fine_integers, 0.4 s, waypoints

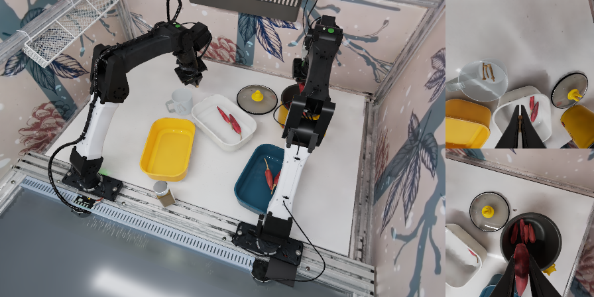R 511 -270 203, 36 12 -93, 26 -97 -2, 21. L 448 104 132, 21 -5 -98, 72 -67 19, 4. Camera -252 -246 842, 53 18 -83, 33 -94 0
51147,-27046,20335,-29908,-3898,-5819,2107,44815,10441,13198,27441,12115,2645,417

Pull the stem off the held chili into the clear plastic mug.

52576,-30847,11094,-31655,-4817,-5073,1902,41973,16362,6925,29022,14339,2003,104
